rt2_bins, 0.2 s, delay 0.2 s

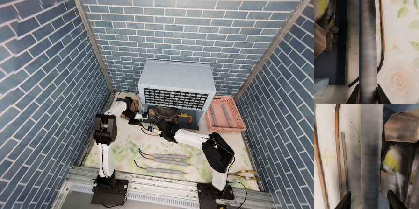R 373 2 92, 68 13 -72, 73 -4 68, 51. L 399 173 80, -9 -56 -82, -99 10 4, 21. Camera -92 29 906, 64 3 -77, 4 -100 0

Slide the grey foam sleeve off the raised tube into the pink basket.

0 128 127 128 128 128 128 109 128 128 128 128 128 127 217
